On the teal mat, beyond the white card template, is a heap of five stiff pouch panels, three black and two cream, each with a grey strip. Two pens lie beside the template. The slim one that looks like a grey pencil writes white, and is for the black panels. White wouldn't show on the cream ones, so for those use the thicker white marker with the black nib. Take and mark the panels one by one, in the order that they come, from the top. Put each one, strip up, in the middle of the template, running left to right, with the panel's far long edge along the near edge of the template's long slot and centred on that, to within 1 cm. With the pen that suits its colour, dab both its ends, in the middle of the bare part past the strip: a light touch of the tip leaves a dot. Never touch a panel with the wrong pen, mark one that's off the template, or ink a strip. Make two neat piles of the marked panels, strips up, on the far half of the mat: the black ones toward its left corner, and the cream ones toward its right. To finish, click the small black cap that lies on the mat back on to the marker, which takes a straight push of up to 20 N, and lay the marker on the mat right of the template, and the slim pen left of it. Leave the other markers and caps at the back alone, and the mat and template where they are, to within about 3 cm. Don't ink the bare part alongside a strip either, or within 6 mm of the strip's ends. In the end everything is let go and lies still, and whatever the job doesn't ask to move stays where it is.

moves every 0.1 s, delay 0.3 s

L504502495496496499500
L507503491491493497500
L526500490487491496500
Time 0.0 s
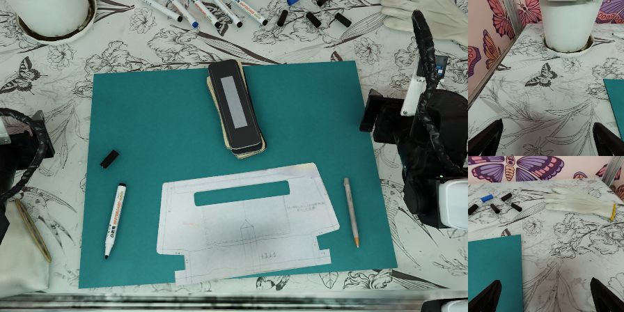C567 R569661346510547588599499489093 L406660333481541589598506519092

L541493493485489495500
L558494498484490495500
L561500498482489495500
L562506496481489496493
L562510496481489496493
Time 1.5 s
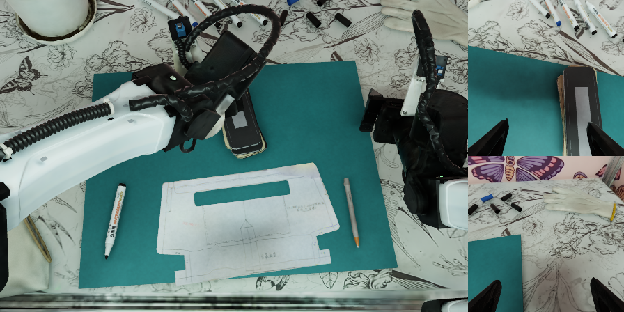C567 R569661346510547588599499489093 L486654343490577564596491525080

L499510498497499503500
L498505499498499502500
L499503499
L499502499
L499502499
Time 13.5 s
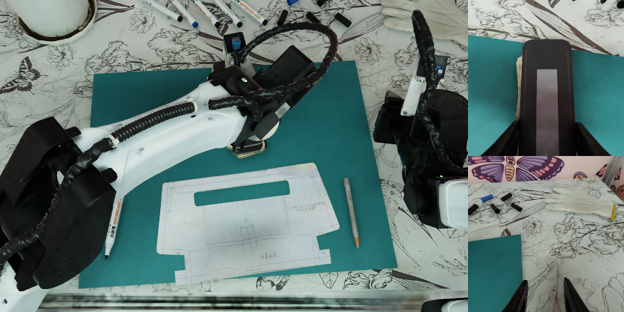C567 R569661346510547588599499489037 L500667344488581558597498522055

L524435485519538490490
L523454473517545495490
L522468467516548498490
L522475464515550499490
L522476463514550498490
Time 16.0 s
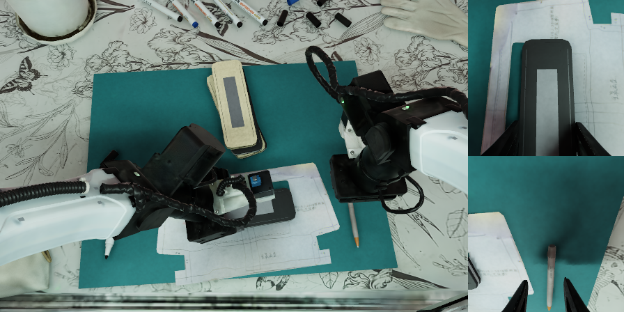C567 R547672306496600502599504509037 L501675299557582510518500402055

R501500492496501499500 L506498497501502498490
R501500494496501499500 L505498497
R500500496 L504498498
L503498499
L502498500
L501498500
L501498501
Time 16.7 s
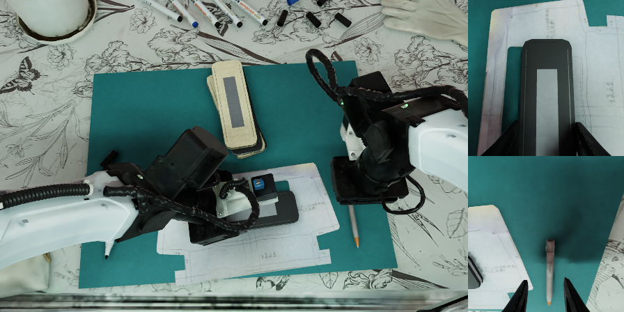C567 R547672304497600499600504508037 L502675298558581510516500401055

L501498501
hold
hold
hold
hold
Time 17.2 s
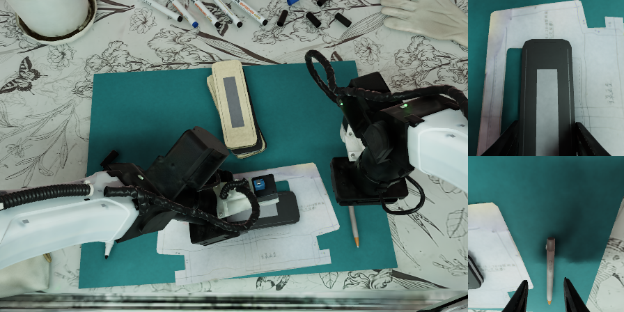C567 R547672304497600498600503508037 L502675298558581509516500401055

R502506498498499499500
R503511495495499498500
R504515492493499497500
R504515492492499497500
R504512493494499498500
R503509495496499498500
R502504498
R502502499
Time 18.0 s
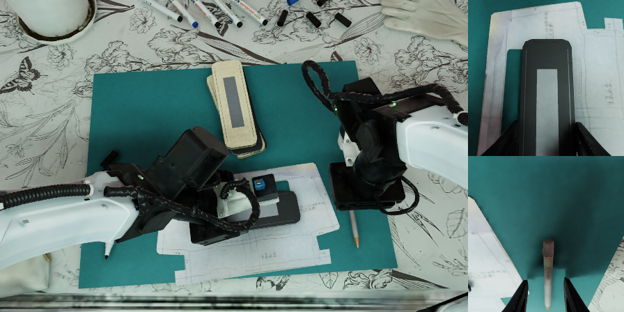C567 R548676302500599490600501507037 L502675298558581509516500401055

R502501499
R502501499
R502501499
hold
hold
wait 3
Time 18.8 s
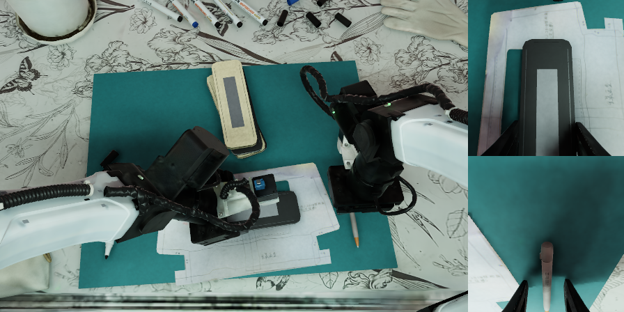C567 R548678301500599487600501508037 L502675298558581509516500401055

hold
hold
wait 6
R501501499499500500464 L500500500500500500524
R501500499499500500464 L500500500500500500524
R501501499499500500484 L500500500500500500516
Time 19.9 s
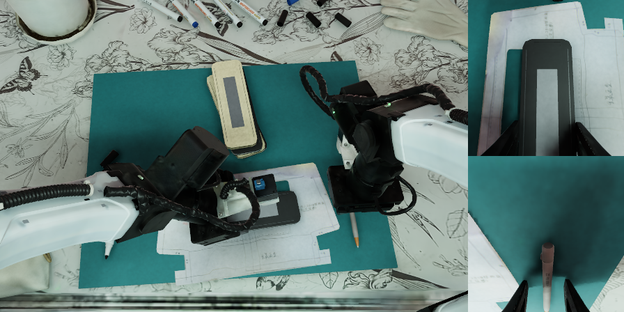C567 R548678301500599488600501508037 L502675298558581509516500401055

R499500499499500500493
R499500499499500500493
R499500499499500500493
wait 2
L501486501502501497500
L503473503505501494500
R498491504504501502493 L495463501506502493500
R497481509509502504493 L485460499506503493500
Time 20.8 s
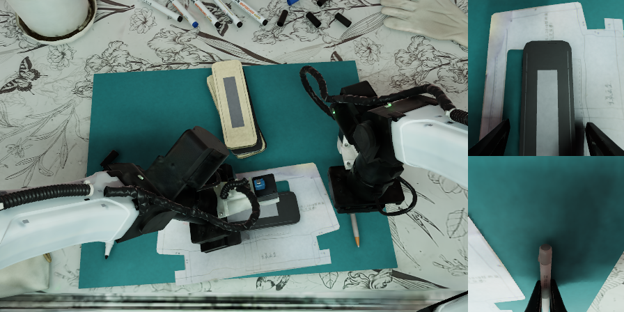C567 R549678301501599488600500509008 L502674298559580510516500401077

R488465514517501506493 L462470495504503495500
R480451519525500508493 L443480494502503497500
R461442521530497510493 L429493492499501497500
R446441521532495510493 L427499490498500495500
R429444524535492512493 L426506487497498493500
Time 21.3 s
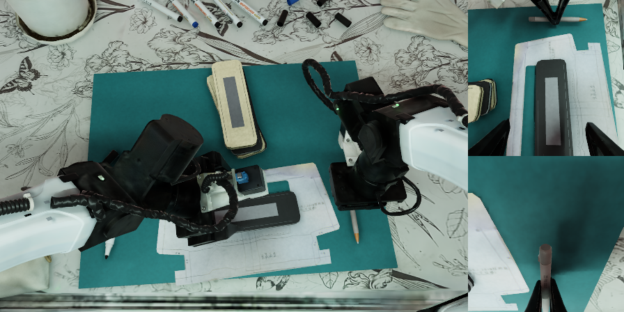C567 R548675302499600492600502509008 L500660299567573515514508401077

R418445530539492515493 L427510483496498492500
R409450532543491518493 L431510485495497492500
R403453532545491520493 L436509486495496491500
R402457528544491521493 L451509491495495493500
R404463523541491520493 L464509494494495495500
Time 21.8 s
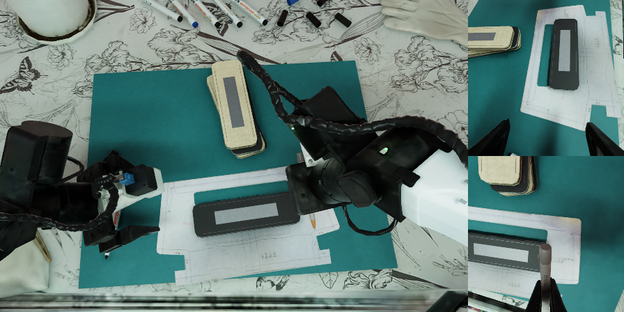C567 R523657303482595527595510530008 L465659298570567524526507404077

R418479517532493515493 L485506493495499496500
R429488513525494512493 L496505492495502497500
R453498511516497507493 L501502492496502497500
R469501510510499504493 L502502493496502498500
R480493511507501504493 L501502494496501498500
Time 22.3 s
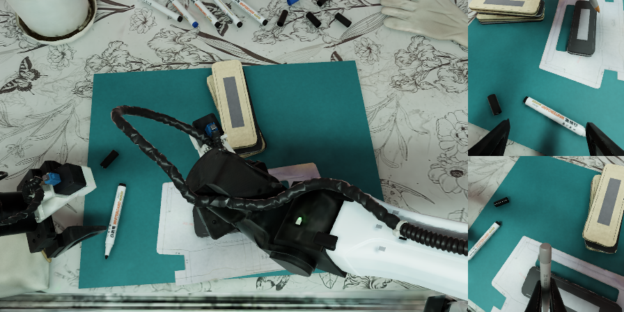C567 R489654303461576552584507554008 L446662298571564530537503407077

R483488511507502505493 L501502495495501498500
R484482511507502507493 L501502496496500498500
R485480510507502507493 L500501498497500499500
R485478510507502508493
R485478510507502508493
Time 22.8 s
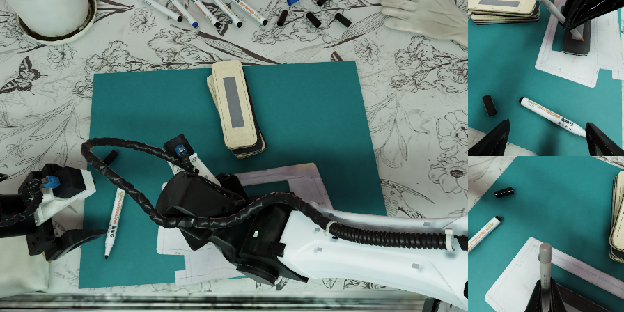C567 R484663302463576553582500557008 L447662297572564528535502406077

R486478510507502508493 L500498502
R486478510506502508493 L500498502
R487480509506501507493 L500498502
R491485506504501506493
R495492503502501503493
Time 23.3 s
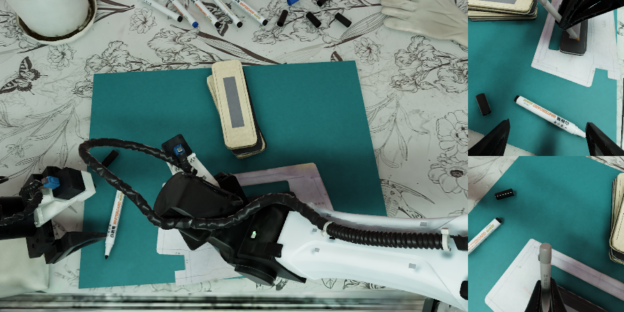C567 R483662303462575554582500557008 L447663295573564526535499406077

R499496501
R500497500
hold
hold
hold
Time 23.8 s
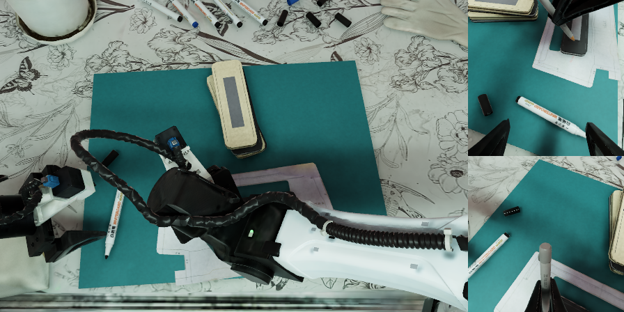C567 R480658305459571558583502556008 L447662296573563526535499406077

R502508500499500498493
R505517500498500496493
R505523500497500494493
R506528499496500493493
R507529498496500493493
R508526497496499493493
R509522496496499494493
R511522495495499493493
R512522494495499493493
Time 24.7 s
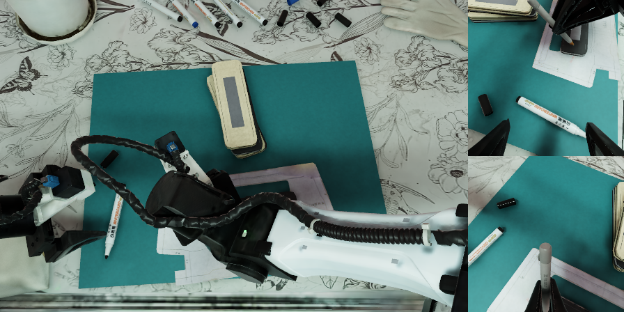C567 R480662305462573557583499556008 L447662296573563527535499406077

R512523493495499493493
R505500498499499500493
R498477502503500507493
R500464503504499510493
R503455502505498511493
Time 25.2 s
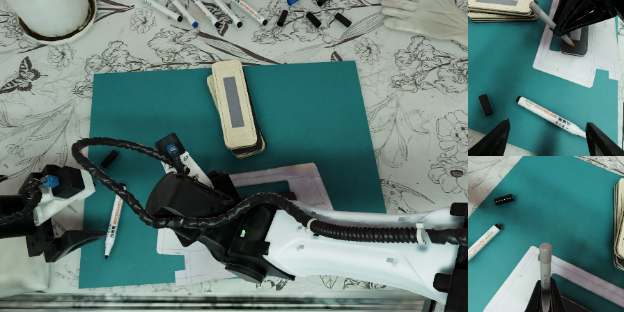C567 R481664304463574556583499556008 L447662296573563527535499406077

R520459503505497509493
R535469502505495505493
R555488505504495501493
R564499506505494499493
R565517506502495497493
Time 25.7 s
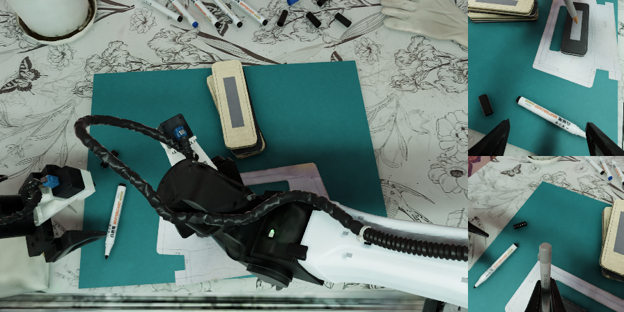C567 R482647306453564561582507557008 L447662296573563527535499406077

R561527505501495495493
R542536502497496494493
R528541499494496493493
R512535496493496494493
R505530495493497494493
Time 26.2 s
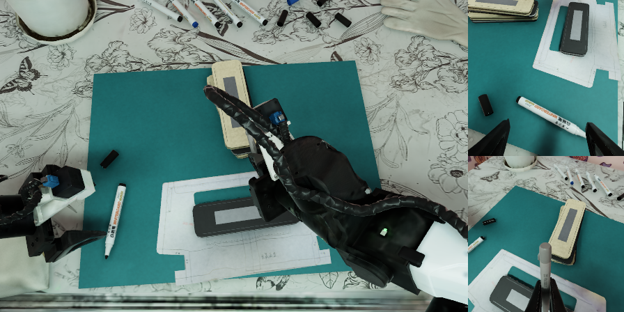C567 R509646312455560566584504554008 L447662296573563527535499406077

R502522495495497496493
R502516496496498498493
R501512496497498499493
R501511496497498499493
R502511496497498499493
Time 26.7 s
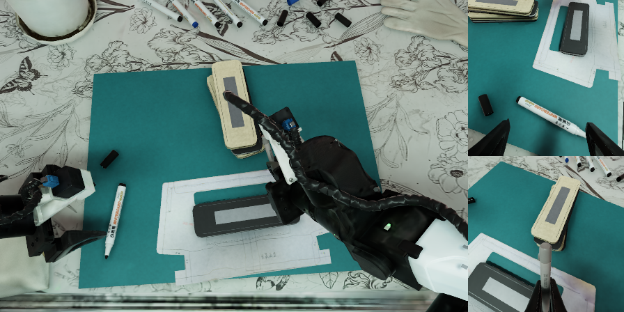C567 R514655312459567562583501555008 L447662296573563527535499406077

R502511496497498499493
R502511497498499499493
R501508497
R500504499
hold
hold
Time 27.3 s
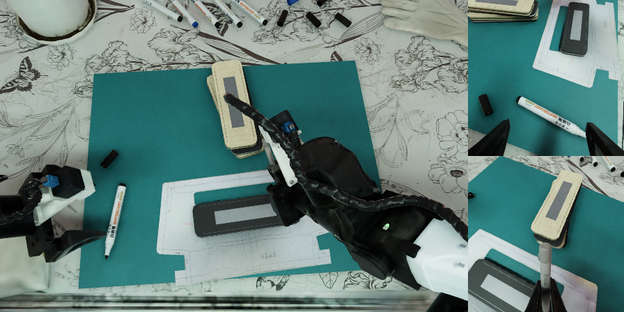C567 R514657311459568560583501556008 L447662296573563527535499406077

hold
hold
hold
R502510499497500497493
R503519498494500495493
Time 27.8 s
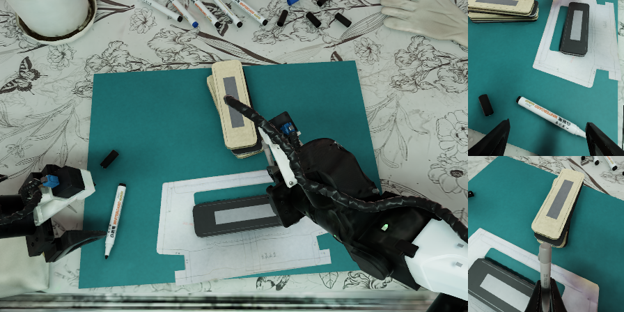C567 R514657311458568560583501556008 L447662296573563527535499406077

R504522497493500494493
R503519497494500495493
R503513497496500496493
R504510497496500497493
R506512495496500496493
R508514492495500495493
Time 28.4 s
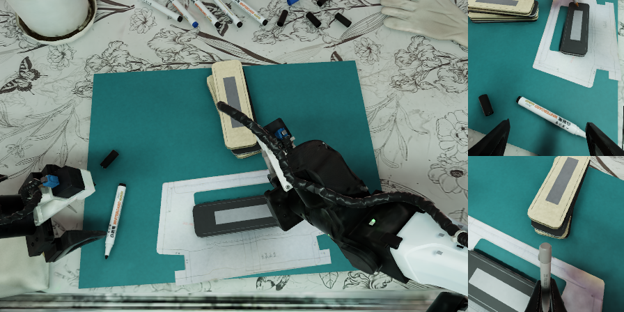C567 R515664310462574556583500556008 L447662296573563527535499406077

R509515492494500494493
R509516491494500494493
R509516490494500494493
R509516490494500494493
R509516491494500494493
R510516491494500494493
R510516491494500494493
R509516490494500494493
R509516490494500494493
R509516490494500494493
R504495497500500500493
R498473504506500506493
R497468504507502507493
R496467504507504507493
R483473501503505505493
R471475500501506503493
R447474498500505504493
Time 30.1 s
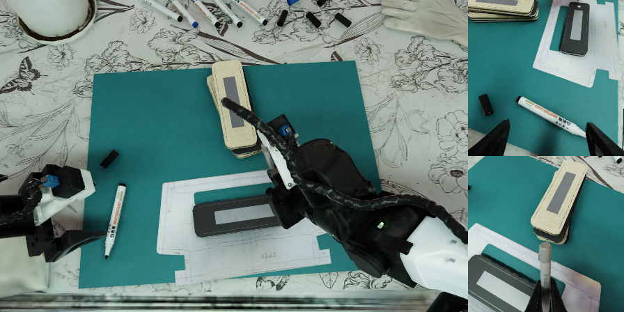C567 R514659311459569559583501556008 L447662296572563527535499406077

R436479498500506504493
R435492496499505503493
R440502495498505502493
R458510497498505500493
R471512499499504498493
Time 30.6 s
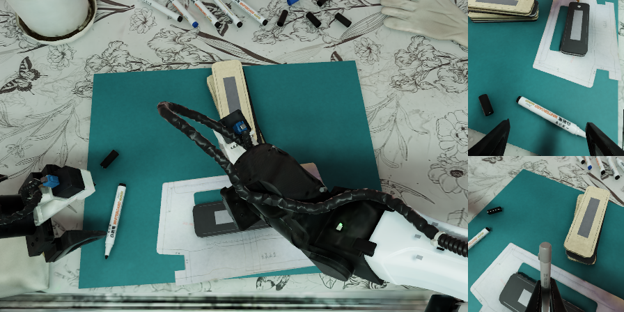C567 R495652308455567559581504558008 L447662296572563527535499406077

R487508502500504498493
R494503504500503499493
R496497504501503500493
R496494504501503501493
R496493504501503501493
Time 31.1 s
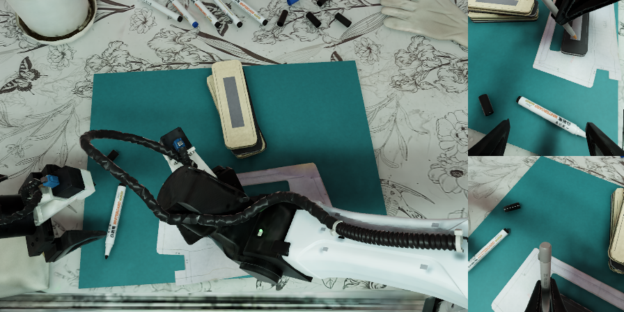C567 R481659304458571556581503558008 L447662296572563527535499406077

R497493504501503501493
R497494504501503501493
R497494504501503501493
R498495503
R500498501
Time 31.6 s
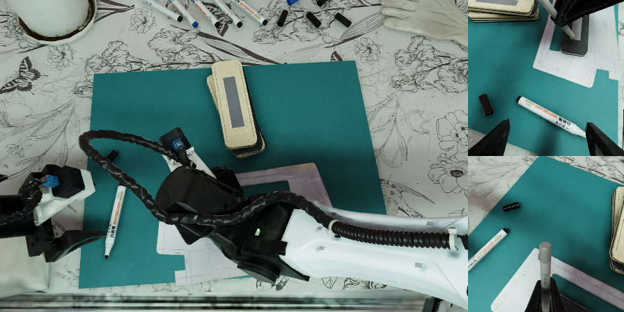C567 R481659305458571556582503558008 L447662296572563527535499406077

hold
R502502499
hold
hold
hold
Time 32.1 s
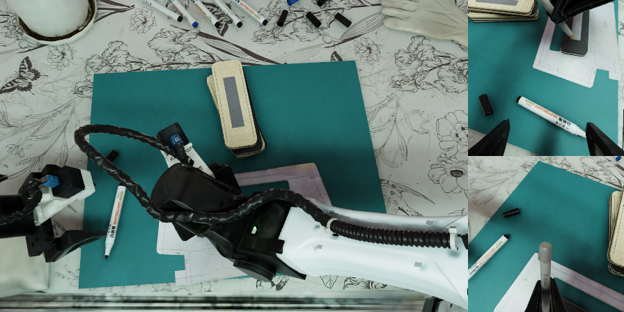C567 R480658306459570558583503556008 L447662296572563527535499406077

hold
R501509499499499497493
R502518498498499495493
R503523498498499494493
R503522498498499494493
R503516498498499495493
R504513497498499496493
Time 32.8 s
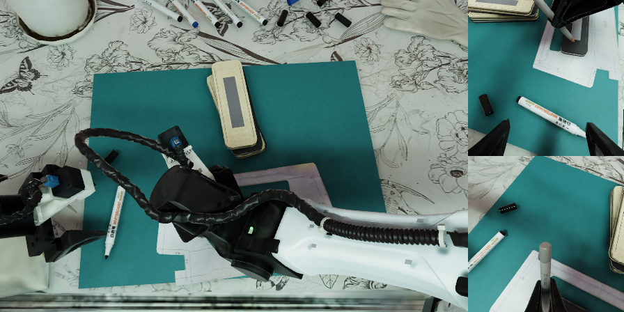C567 R481661305461573557583501556008 L447662296572563527535499406077

R506515496497499495493
R508517494497499494493
R509518493496498494493
R510519493496498494493
R510519493496498494493
R510519493496498494493
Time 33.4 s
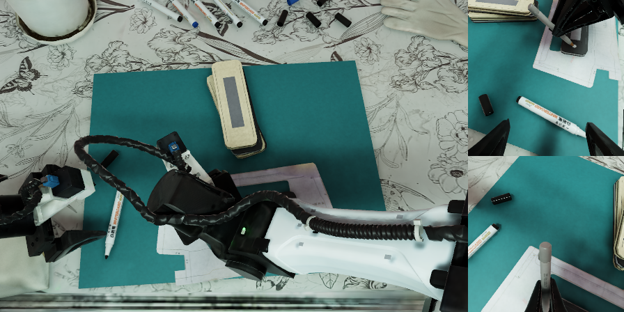C567 R481664305464574556583499556008 L447662296572563527535499406077

R510519493496498494493
R510519493496498494493
R510519493496499494493
R510519493496499494493
R510518493496499494493
R510518493496498494493
R504496497499499500493
R497474501503499507493
R496456501506497513493
R496438502509495518493
R513438501511490519493 L506496506501497501500
R530446501512485517493 L511491513503494503500
R555472498511481510493 L533487515503495504500
R566487496511478506493 L551485516502496505500
R567498490510474504493 L567491514500499507500
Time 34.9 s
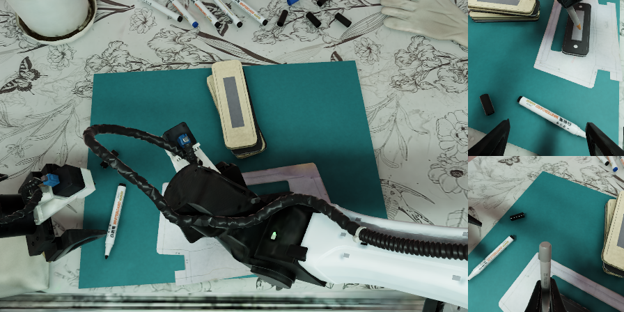C567 R484651305452566558580506560008 L447662297572564528536500407077

R565503485509471503493 L573493517501499508500
R562503483509470504493 L576498518501500508500
R561507479509469504493 L577501516502501507500
R560505479507472508493 L574507516503501506500
R558502478506475512493 L572512515503502505500
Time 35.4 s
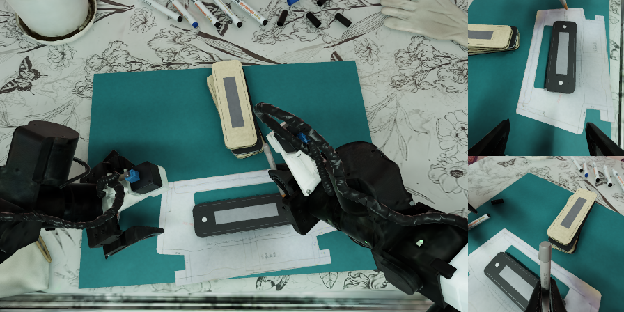C567 R518651308442558556571504570008 L473658297569570520525503403077

R556493484510477512493 L554521511502501504500
R555484493515479510493 L538526508500500504500
R548479505519484506493 L518522505500499503500
R548481512518491502493 L508516505500498503500
R528484508515494501493 L505506507
